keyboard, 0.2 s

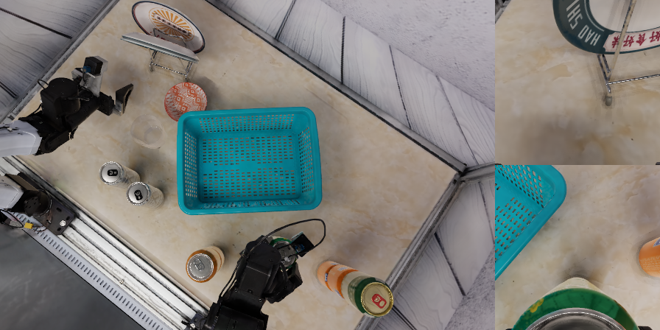R 68 754 -51, 43 82 38, 65 0 -76, 66. L -360 876 395, 41 48 77, 87 6 -50, 88. Camera 960, 0 98 18, 100 0 0

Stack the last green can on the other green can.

R> r1 z19
